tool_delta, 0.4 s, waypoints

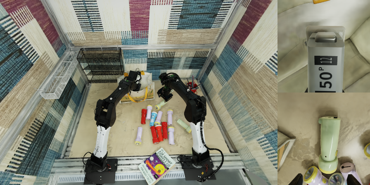R 183 773 557, -8 99 8, 64 11 -76, 60. L -29 731 661, 23 75 62, 91 6 -41, 32. Camera 880, -1 78 63, 100 2 0

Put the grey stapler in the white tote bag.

R500500500500500500501 L491509532496488510468
